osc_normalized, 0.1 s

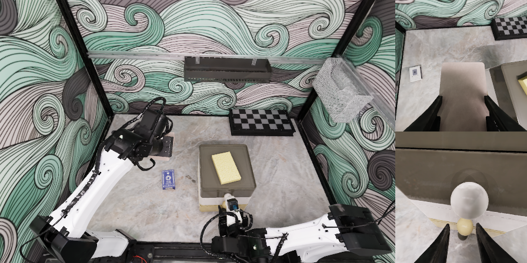R 148 -61 112, 91 20 -36, 23 -97 3, 44. L 299 181 290, 62 -11 -78, -12 -99 5, 58. Camera -144 60 877, 66 -1 -75, 2 -100 2

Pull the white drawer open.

[-0.001, -0.002, -0.002, 0.000, 0.000, 0.000, 0.10, 0.000, 0.000, 0.000, 0.000, 0.000, 0.000, -0.14]
